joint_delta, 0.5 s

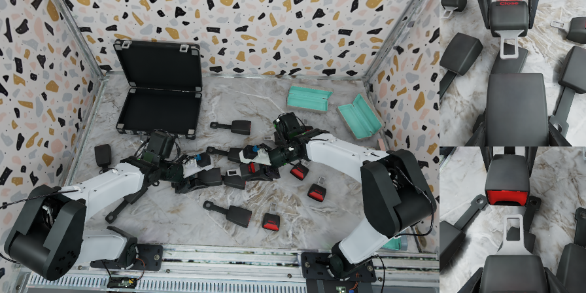R joints 26 100 58 -30 -48 -65, 256 -41 83, -14 75 -64, 98 18 0, 51. L joints -22 77 33 -13 42 44, 224 93 82, 14 -77 -62, -98 -19 1, 48. Camera -94 32 823, 51 2 -86, 5 -100 0

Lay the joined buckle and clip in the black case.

R518497482527508522459 L501503501497499503457
